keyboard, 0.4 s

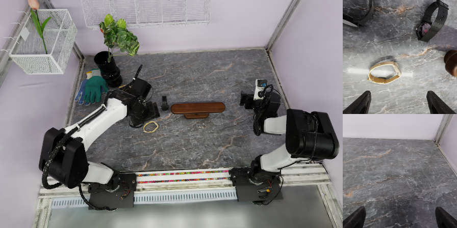R 378 762 506, 3 38 92, 100 -5 -1, 91. L -113 740 364, 23 95 20, 93 -28 25, 74. Camera 841, -2 89 46, 100 2 0

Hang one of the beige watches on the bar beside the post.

L> a9 f1 s10 k9 q16 j5
